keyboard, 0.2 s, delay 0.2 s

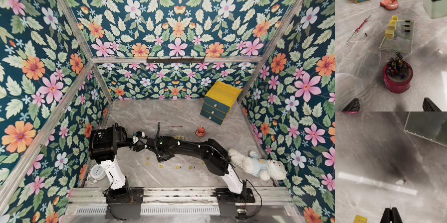R -20 863 322, 4 98 17, 95 -9 30, 3. L -154 861 427, 90 38 22, 22 4 -98, 69. Camera 906, -1 78 63, 100 1 0

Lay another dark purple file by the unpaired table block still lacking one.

R> a2 f2 s12 i2 e4 x3
